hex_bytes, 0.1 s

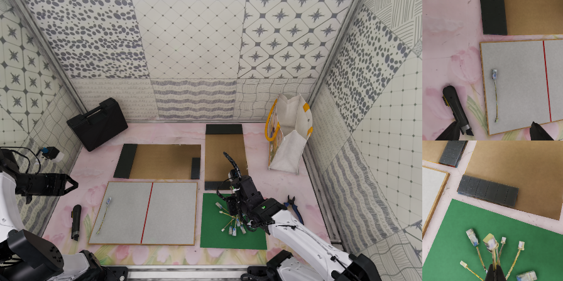R 87 781 359, -24 79 56, 95 7 30, 1. L -479 667 352, 25 87 42, 97 -22 -11, 63. Camera 896, 0 77 63, 100 0 0

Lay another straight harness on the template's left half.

7F87FF8117F87EA7FFFFF80080080080080080057D
